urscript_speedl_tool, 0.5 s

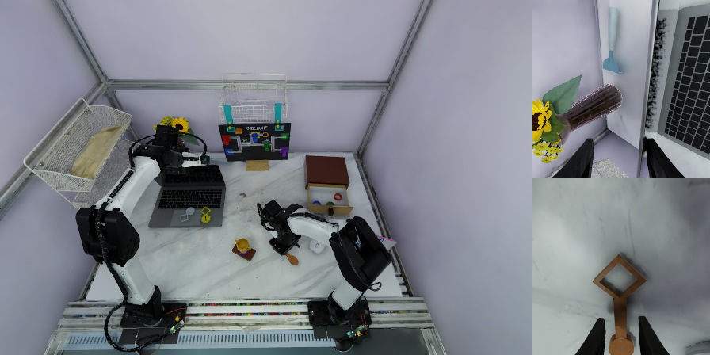R 73 853 346, 0 100 2, 72 -1 69, 29. L -315 663 615, -1 78 62, 1 62 -78, 43. Camera 881, 1 78 63, 100 -1 0

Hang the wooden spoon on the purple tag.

speedl(in_tool([-0.001, -0.001, 0.011, 0.00, 0.00, 0.00]), a=5) # right
rq_move(177) # right
speedl(in_tool([0.000, 0.000, -0.001, 0.00, 0.00, 0.00]), a=5) # left
rq_move(133) # left
